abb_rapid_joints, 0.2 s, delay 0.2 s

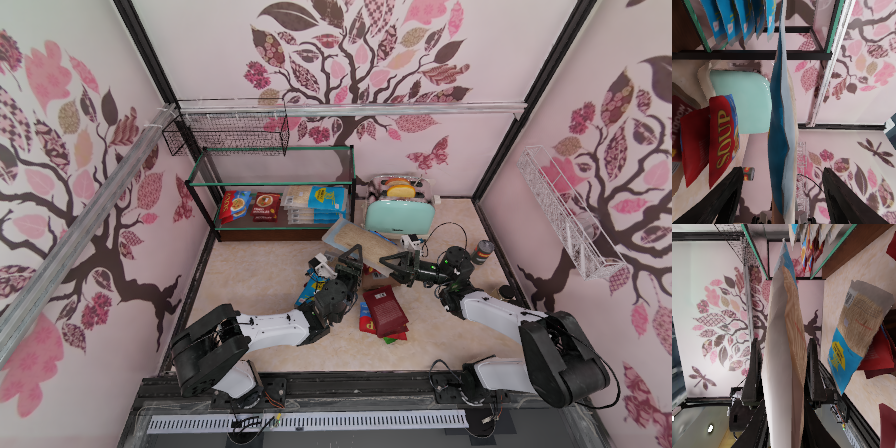R joints 17 77 28 48 -59 90, 273 -74 228, 25 97 0, 0 0 -100, 24. L joints -58 86 36 48 -35 -91, 300 0 228, 92 -40 -2, 1 -1 100, 65. Camera -123 61 883, 64 0 -77, -2 -100 -1
T_ROB_R: MoveAbsJ [17.1,77.1,28.4,47.6,-58.7,89.5], vmax, fine, tool0;
T_ROB_R: g_MoveTo 24.4;
T_ROB_L: MoveAbsJ [-58.0,86.1,36.4,48.0,-35.0,-91.4], vmax, fine, tool0;
T_ROB_L: g_MoveTo 65.2;

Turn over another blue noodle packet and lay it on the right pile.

T_ROB_R: g_MoveTo 21.7;
T_ROB_L: MoveAbsJ [-57.5,86.2,36.1,48.9,-34.4,-91.3], vmax, fine, tool0;
T_ROB_L: g_MoveTo 65.6;
